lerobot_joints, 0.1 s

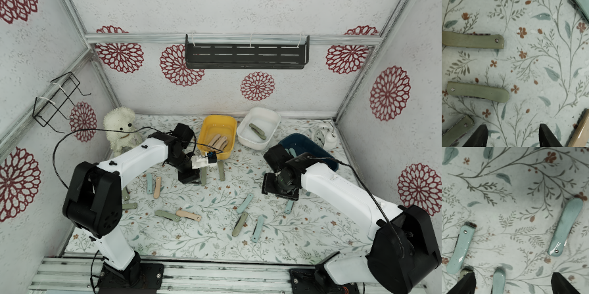R joints 29 84 62 -60 5 42, 257 -173 108, 24 1 -97, -20 -98 -5, 69. L joints -22 102 75 -51 17 54, 321 115 95, 7 -38 -92, -98 -20 0, 46. Camera -102 6 792, 63 3 -77, 3 -100 -1
{"right_j1.pos": 29.0, "right_j2.pos": 83.7, "right_j3.pos": 61.9, "right_j4.pos": -60.4, "right_j5.pos": 5.2, "right_j6.pos": 41.5, "right_grip.pos": 73, "left_j1.pos": -21.9, "left_j2.pos": 102.0, "left_j3.pos": 75.3, "left_j4.pos": -51.5, "left_j5.pos": 17.1, "left_j6.pos": 53.7, "left_grip.pos": 48}

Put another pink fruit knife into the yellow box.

{"right_j1.pos": 38.9, "right_j2.pos": 82.1, "right_j3.pos": 57.2, "right_j4.pos": -59.3, "right_j5.pos": 11.3, "right_j6.pos": 56.4, "right_grip.pos": 73, "left_j1.pos": -20.5, "left_j2.pos": 96.5, "left_j3.pos": 66.3, "left_j4.pos": -51.8, "left_j5.pos": 21.7, "left_j6.pos": 64.2, "left_grip.pos": 49}
